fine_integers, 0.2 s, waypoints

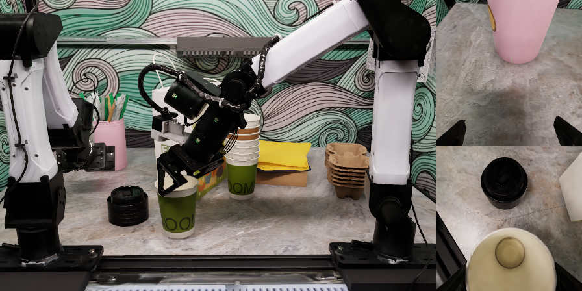R 130 75 114, 31 46 -83, 82 -57 0, 88. L 371 328 65, 81 11 -58, 13 -99 0, 94. Camera -586 6 403, 96 -1 -28, -1 -100 0
13030,7464,11350,-24499,-12868,-7453,8801,37068,32758,6471,-27323,-1808,-14162,9380

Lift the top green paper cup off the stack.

13030,7464,11350,-24499,-12868,-7453,9356,36732,32232,7624,-27462,-1555,-14101,5352
